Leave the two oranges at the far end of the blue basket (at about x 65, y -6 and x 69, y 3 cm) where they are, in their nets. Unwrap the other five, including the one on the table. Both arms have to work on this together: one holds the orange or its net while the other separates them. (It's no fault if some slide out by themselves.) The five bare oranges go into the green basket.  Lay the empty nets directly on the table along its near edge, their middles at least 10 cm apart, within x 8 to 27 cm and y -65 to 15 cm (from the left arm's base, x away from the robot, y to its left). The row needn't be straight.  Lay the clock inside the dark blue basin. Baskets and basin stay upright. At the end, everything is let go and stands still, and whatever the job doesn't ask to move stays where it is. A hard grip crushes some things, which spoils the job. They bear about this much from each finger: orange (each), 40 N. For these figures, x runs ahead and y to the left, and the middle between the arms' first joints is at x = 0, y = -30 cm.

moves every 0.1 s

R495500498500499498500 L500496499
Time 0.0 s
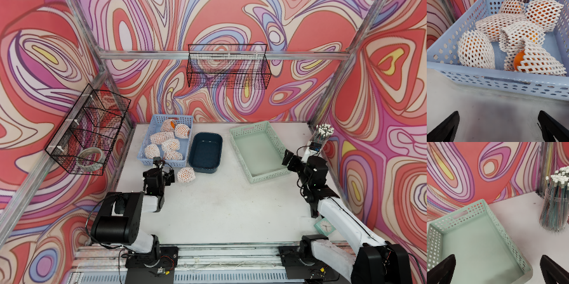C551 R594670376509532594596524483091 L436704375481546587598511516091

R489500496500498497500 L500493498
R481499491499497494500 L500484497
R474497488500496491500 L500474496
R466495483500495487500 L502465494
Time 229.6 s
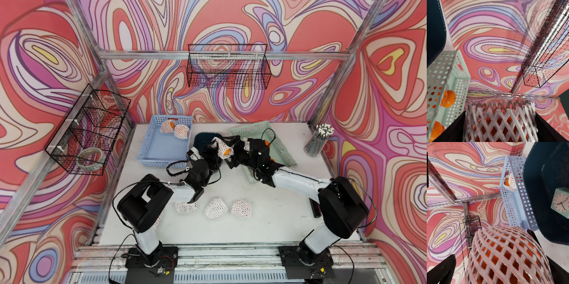C551 R512665382425523562508596474091 L507668386536497593486401503071

R497500499 L495494502499498491490
R498501499 L495495502499498491490
R498501499 L495495502499498491490
R498501499 L495495502499498491490
R498501499 L495495502498498492490
R498501499 L495495502498498492490
R498501499 L495495502498498492490
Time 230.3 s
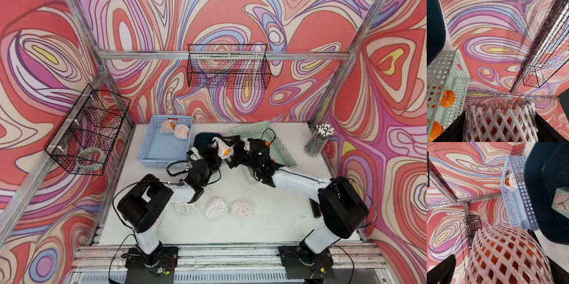C551 R512665382425522562507596474091 L507668386536497593486401502071

R498501499 L495495503498498492490
R498501499 L495495503498498492490
R499502500 L496495502499499492490
R499502500 L496495502499499493490
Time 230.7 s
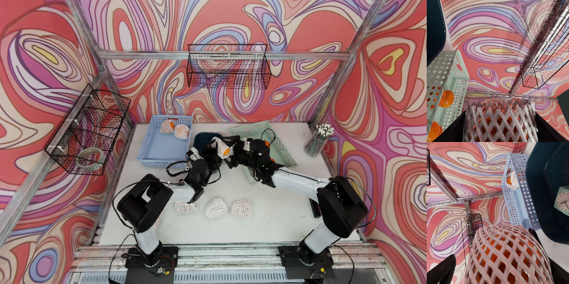C551 R511664382424521561506597475091 L507668386535497594484401503071

R500502500 L497495501499499493490
R500502499 L497495501499499494490
R500502499 L497495501499499494490
R500502499 L497495501499499494490
R500502499 L497495501499499494490
R500502499 L497495501499499494490
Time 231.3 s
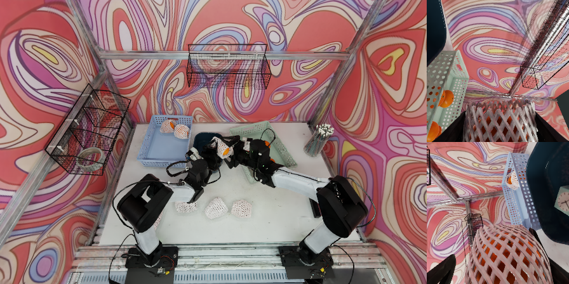C551 R511664382423520561506597475091 L507668386535497594483402504071

R500502499 L498495501500499494490
R500502499 L498495501500499496490
R500503500 L498495501501499497490
R500503500 L499495500
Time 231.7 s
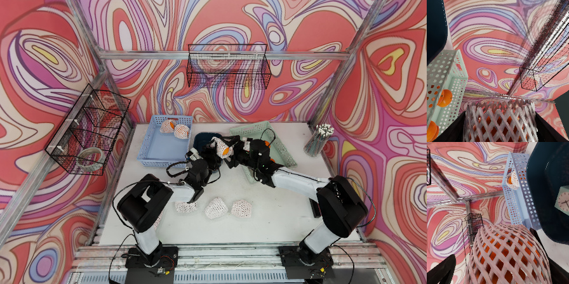C551 R511664382423520561506597475091 L506668386535497594480402505071

R500503500 L499495500
R500503500 L499495500
R500503500 L499495500
R500503500 L499495500
R500503500 L499495500
R500502500 L499495500
R500502500 L500495500
R500502500 L500495500
R500502500 L500495500
R500502500 L500495500
R500502500 L500495500
R500502500 L500495500
R500502500 L500495500
R500502500 L500495500
R500502500 L500495500
R500502500 L500495500
R500502500 L500495500
R500502500 L500495500
R500502500 L500495500
R501502500 L500495500
R501502500 L500495500
R500502500 L500496500
R500502500 L500496500
R500502499 L500496500
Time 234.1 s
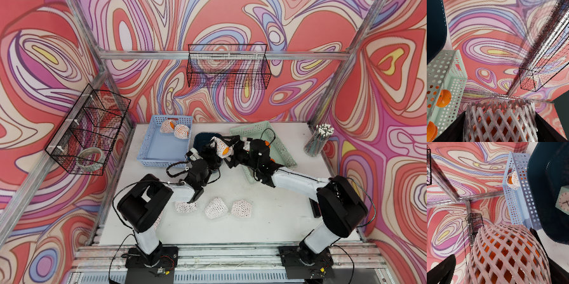C551 R511664382423520561506597476091 L506668386534497594479402504071

R501503500 L500497500
R501503500 L500497500
R501503500499500499495 L500497500
R500503499499500499495 L500497500
R500503499499500499489 L501498500
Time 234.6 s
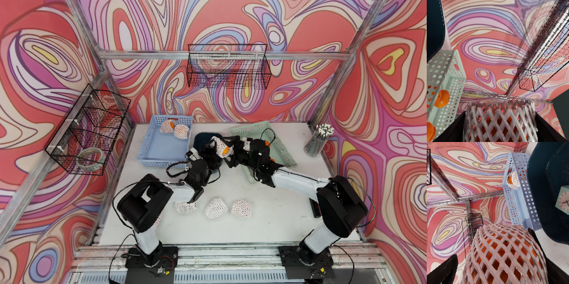C551 R511664382423520561506597475084 L506667386534496594479402503071

R501503499499500499489
R501502500500500499489
R501501500500500499489
R501501500500500499489 L501503500
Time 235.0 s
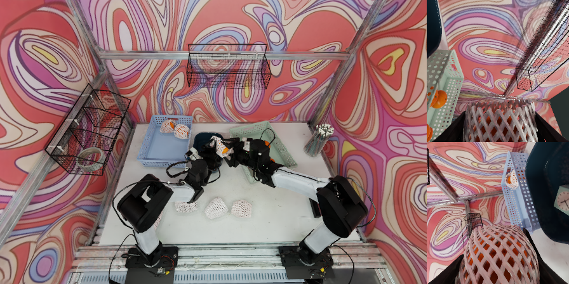C551 R511665382423521561506597475069 L506666386533494594478403502071

R501501500500500499489 L501503500
R501500500500500500489 L501503500
R500500500500500500489 L501503500
R500500500500500500495 L501503500
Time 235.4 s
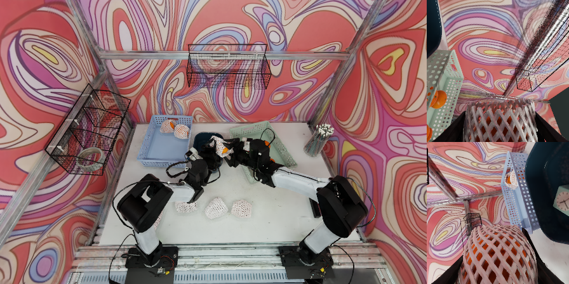C551 R511665381423521561507597475066 L506666386533494594477403502071

R501500500500500500495 L501503500
R501500500500500500495 L501503500
R501500500500500500505 L501503500
L501503500
L501503500
L501503500
L501503500
L501502500
L501502500
L501502500
hold
R500499500501505499500
R500499500501510498500
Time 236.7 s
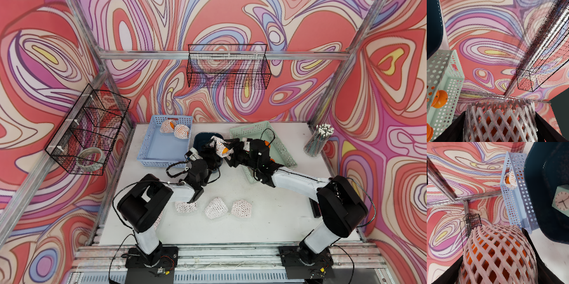C551 R511665382424522561507596474066 L506667386533495594478403503071

R501498499502515497500 L501502501
R503497498502518496500 L501501502
R504495495502515497500 L501500503
R505494492501510498500 L501499504
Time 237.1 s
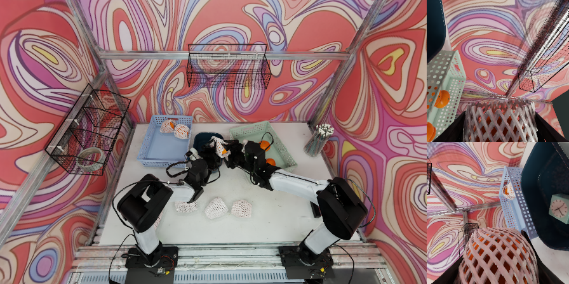C551 R511666382434524571508596474066 L506667386534496594479402504071

R505493491501507499500 L501499505
R503493490501504500500 L499500506
R501494488501504500500 L497501508
R500494486501504500500 L495503509
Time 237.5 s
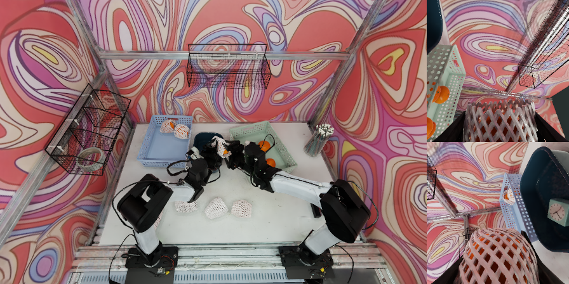C551 R513665381438524575507596474066 L508667386538496592479402504071

R500494485501505499500 L493503511500496500490
R499494484501505499500 L492504512500495500490
R497494483495504497500 L490505514499494500490
R496495481488503494500 L487506515499493500490
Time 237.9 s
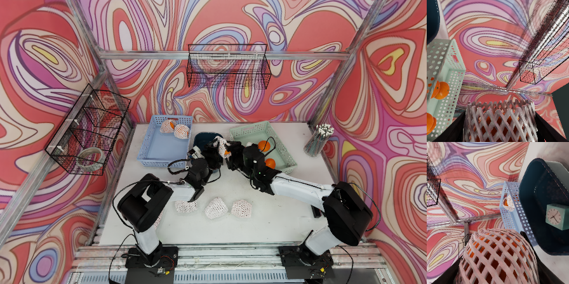C551 R515665380445527579508596473066 L510666386542495591479402505071

R495494480487503494500 L485506516499492500490
R495493480487503495500 L483505517499491500490
R496495478493503499500 L482508516499491501490
R496496477497503501500 L481509517500490503490
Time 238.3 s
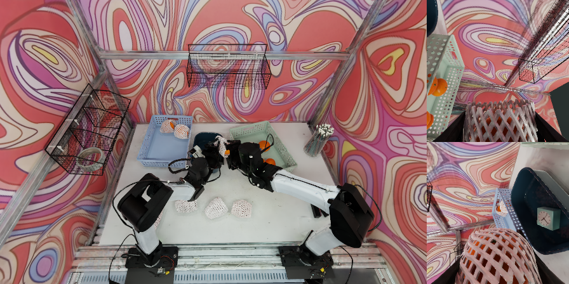C551 R516664380453536581512593466066 L511666386544495590477403506071

R495496477505503504500 L479509518500489503490
R495495478511502505500 L477509520500488502490
R493493478517502506500 L473509522499486501490
R492490478520501505500 L470507523499484499490
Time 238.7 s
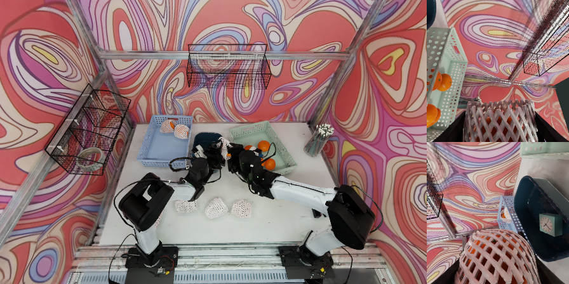C551 R518665378460526588505596474066 L514667384550496586482402506071

R490487479519500502500 L466506525498482498490
R488486480517499501500 L462506528498480497490
R486487481510499499500 L460508530497479497490
R487489481504500498500 L459510531496479498490
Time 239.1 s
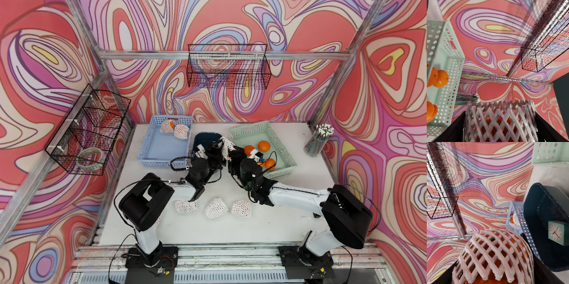C551 R520664377465515592503599485066 L515665384552493585480402505071

R487491481495500497500 L459512531496479499490
R487492481488500496500 L458513532496478499490
R487493481483501496500 L458513532496478500490
R489494479480501496500 L460514531497479501490
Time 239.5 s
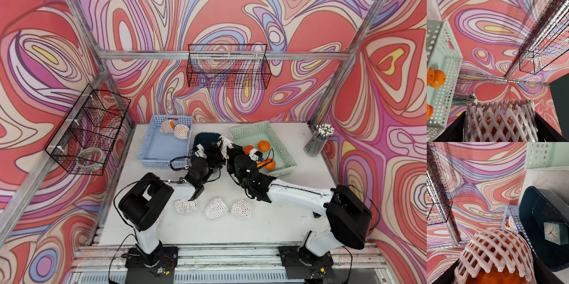C551 R519663377471525592506597476066 L514664385551492585476403505071

R491496478482500497500 L461516529497479502490
R492498477484499498500 L462518528496479503490
R493501477492498499500 L462521528495479504490
R492501477498497500500 L462522529495479505490
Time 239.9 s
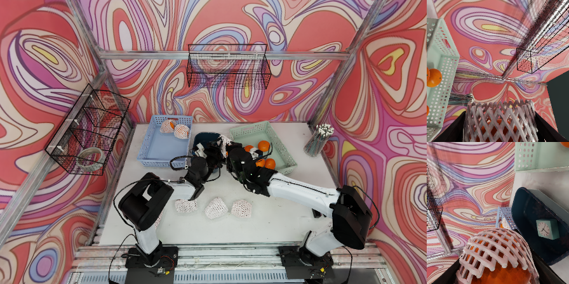C551 R519662377475535590506594465066 L514663384552490585475403504071

R492501478506496500500 L461521529495479505490
R492500478512495500500 L461521529495478504490
R491498479510494499500 L460521530494478502490
R490496480507494497500 L459519530493478500490
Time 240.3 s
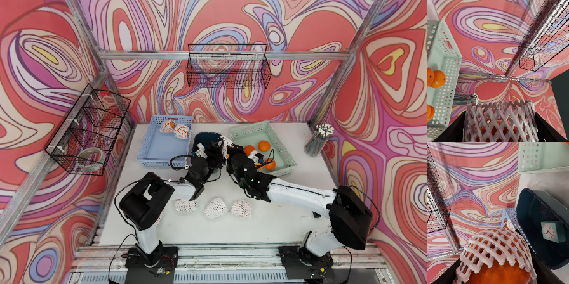C551 R520663376475527593501596473066 L515664384553491584479402503071

R489494480504494496500 L458518530493478499490
R489495480503494495500 L458517530494478499490
R489495481502494496500 L458517530494478500490
R488495481502493496500 L458518530494478500490
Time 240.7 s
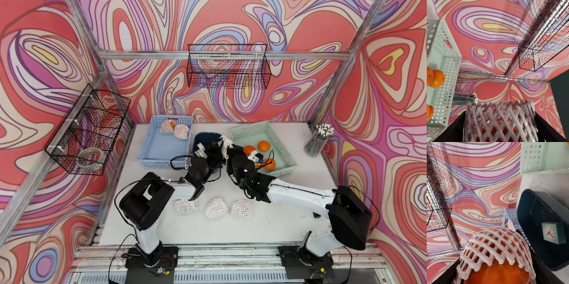C551 R520663376476526594503597474066 L515664384553491584478402503071

R488496481501493497500 L458518530494478500490
R488496481501493497500 L458518530494478500490
R489496481501494497500 L458518530494478500490
R489496480501494497500 L458518530494478500490
R490496480495493493500 L458518531494478501490
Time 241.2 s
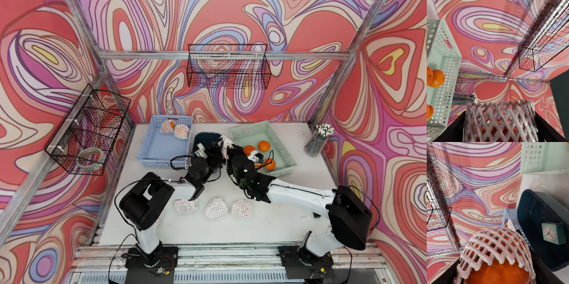C551 R520663376476526594503597474066 L515664384553491584478402503071

R490496479488492489500 L458518531494478501490
R490496479486493487500 L458518531494478501490
R491497478486493488500 L458519531495477503490
R491501477492494494500 L457522531495477505490
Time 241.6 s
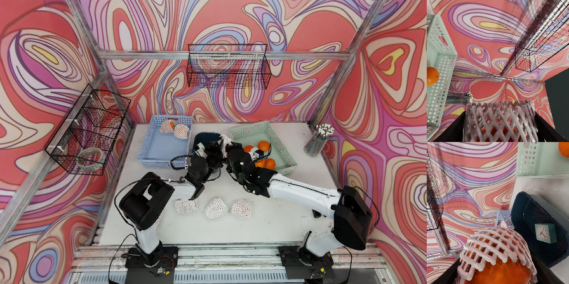C551 R520660376479535591511593466066 L515662384553488584473404503071

R491504477497495498500 L457526531494477506490
R491505478505496503500 L456527532493477506490
R492504478512497506500 L456527532493477505490
R492501478517498509500 L456525532492477504490
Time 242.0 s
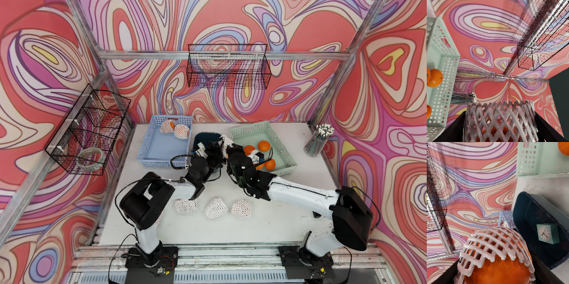C551 R520663375479529593505596472066 L516664384554491584479402503071

R490495479520498510500 L455522532493477501490
R489491480518498508500 L453518532494476500490
R491486488517500508500 L465509523497482498490
R495478497511502507500 L484507511498490498490
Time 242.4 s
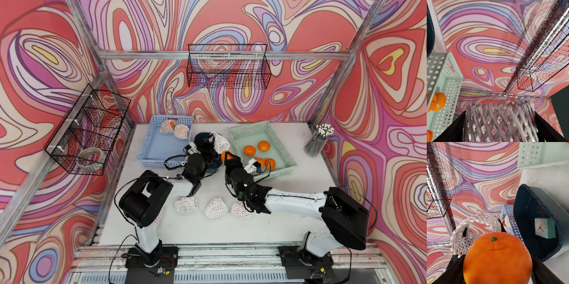C551 R517669369474520594507598482066 L505665392539493592479402502071

R500470501507504507500 L492512505497494499490
R502469500499504503500 L494514504496495500490
R501469500492503499500 L495514504496496500490
R501468499494503500500 L495515504496496500490
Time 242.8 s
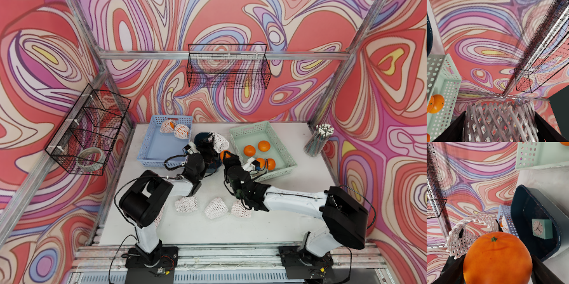C551 R516667370476525594510597477066 L504665392537493593478402501071

R503472498497502502500 L496515504496496500490
R505482497500502503500 L496515504496496500490
R503485498501502504500 L496515504496496500490
R501479499503502506500 L496515504496497500490
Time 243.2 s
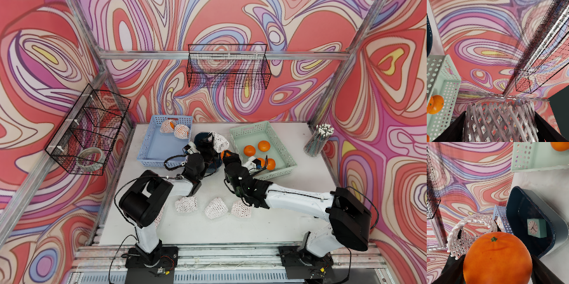C551 R517668369477531592514595472066 L504665393537493593478402501071

R500476500504502507500 L496515503496497500490
R500474501505502508500 L496515503496497500490
R499473501505501508500 L497515503496497500490
R499472501506501508500 L496515503496497500490
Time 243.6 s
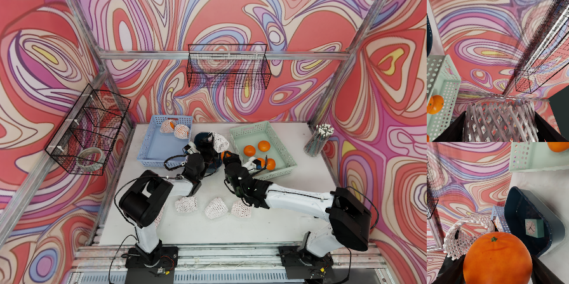C551 R517668369477532592515594471066 L504665393537493593478402501071

R499472501506501508500 L496515503496497500490
R499472500506502508500 L496515503496497500490
R499472501506502508500 L497515503496497500490
R499472501506502508500 L497515503496497500490
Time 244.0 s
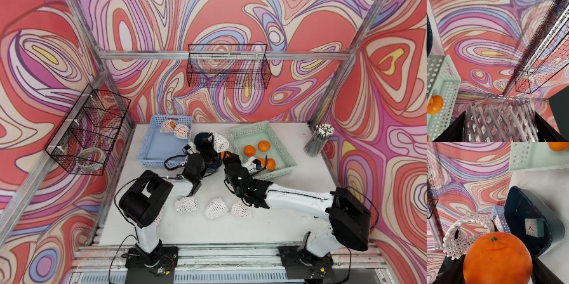C551 R517668369477532592515594471066 L504665393536493593478403501071

R500472501506502508500 L497515503496497501490
R500472501506502508500 L497515503496497501490
R500472501506502508500 L497515503496498501490
R500472501506502508500 L498515503496498501490
R500472501506502508500 L498515503496498501490
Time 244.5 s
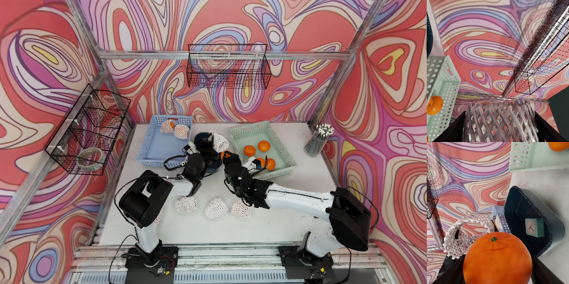C551 R517668369477532592514595471066 L503665393536493593477403501071

R500473502506502508500 L499515502496498501490
R500476502505502507500 L498515502496498501490
R500482502504502505500 L498515503496498501490
R500489501503502504500 L498515503496498501490
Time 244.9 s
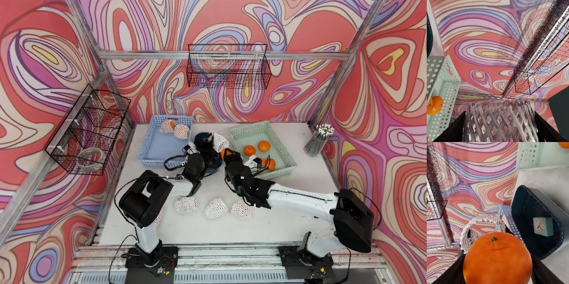C551 R517664369476528593510596474066 L503665393536493593477403501071

R500491501502502503500 L498515503496498501490
R500492501502502503500 L498515503496498501490
R500492501502501502500 L498515502496498501490
R500492501502501502500 L498513502497498501490
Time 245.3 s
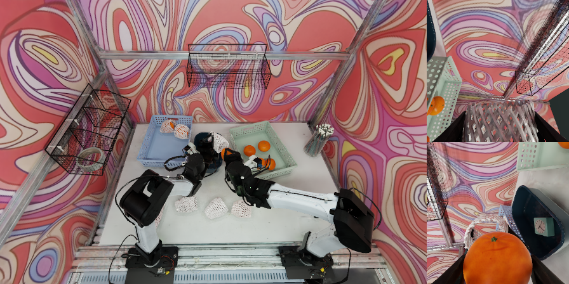C551 R517663369476528593510596474066 L503666393535494593477403502071

R500492501502501502500 L498510501498498501490
R500492501502501502500 L499508501
R500493501502501502500 L499507501
R500492501502501502500 L499507500
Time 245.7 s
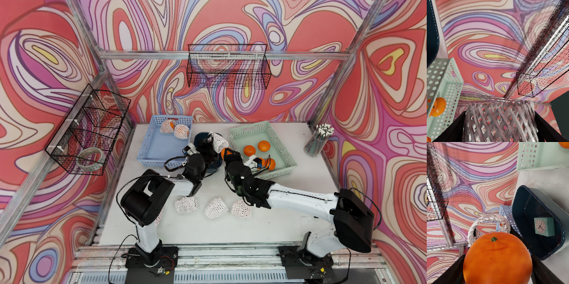C551 R517663369476528593509596474066 L503667393534495594478403503071

R500493501 L500505500
R500493501 L500505500
R500493501 L500505500
R502493498 L499505501
R504492496 L498505502
R509493496501501498500 L491507501497498502490
R513496496500500494500 L485508500496497503490
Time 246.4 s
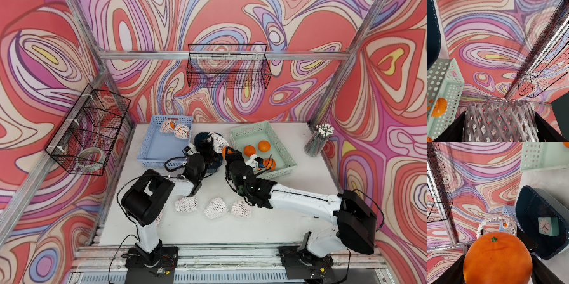C551 R518660368476525594507597476066 L503668394534495594478402503071

R517504502499498486500 L476511494493495506490
R519513509497497479500 L467514488491492508490
R522522523495494468500 L455515476487488512490
R523527533493490460500 L447516469484485515490
